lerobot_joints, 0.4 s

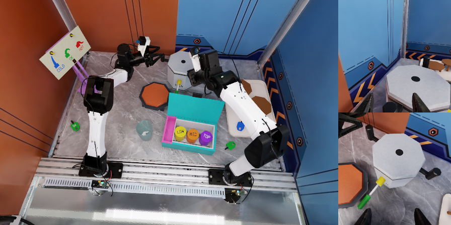R joints 28 92 87 -38 6 -3, 409 -105 268, 71 26 -66, 43 -89 12, 50. L joints -9 137 99 45 57 -7, 575 72 220, 41 -91 6, -91 -41 1, 49. Camera -141 -9 913, 46 1 -89, 6 -100 2
{"right_j1.pos": 28.1, "right_j2.pos": 91.7, "right_j3.pos": 87.2, "right_j4.pos": -37.8, "right_j5.pos": 5.9, "right_j6.pos": -3.4, "right_grip.pos": 55, "left_j1.pos": -9.0, "left_j2.pos": 136.9, "left_j3.pos": 98.8, "left_j4.pos": 44.7, "left_j5.pos": 56.8, "left_j6.pos": -6.9, "left_grip.pos": 53}

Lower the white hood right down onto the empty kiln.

{"right_j1.pos": 21.8, "right_j2.pos": 96.2, "right_j3.pos": 84.1, "right_j4.pos": -21.8, "right_j5.pos": 6.3, "right_j6.pos": -0.3, "right_grip.pos": 54, "left_j1.pos": -9.0, "left_j2.pos": 136.9, "left_j3.pos": 98.8, "left_j4.pos": 44.7, "left_j5.pos": 56.8, "left_j6.pos": -6.9, "left_grip.pos": 54}
